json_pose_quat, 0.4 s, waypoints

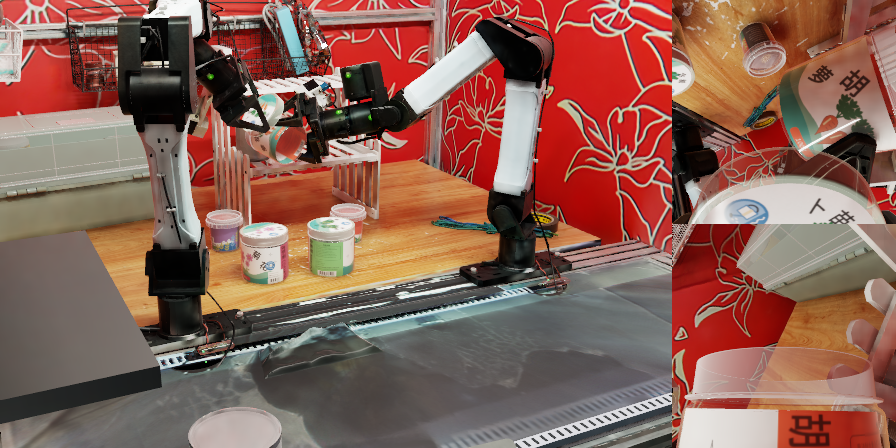R 315 27 214, 47 86 -21, 42 -43 -80, 81. L 244 89 275, 15 -71 -68, 92 -16 36, 84. Camera -1078 549 550, 86 -40 -33, -42 -91 0
{"right": {"position": [0.315, 0.027, 0.214], "rotation": [0.534, -0.776, -0.043, -0.332], "gripper": 0.081}, "left": {"position": [0.244, 0.089, 0.275], "rotation": [0.362, 0.745, 0.536, -0.163], "gripper": 0.084}}

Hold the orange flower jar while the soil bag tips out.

{"right": {"position": [0.271, 0.027, 0.222], "rotation": [0.444, -0.599, -0.397, -0.535], "gripper": 0.070}, "left": {"position": [0.243, 0.089, 0.275], "rotation": [0.362, 0.745, 0.537, -0.163], "gripper": 0.070}}
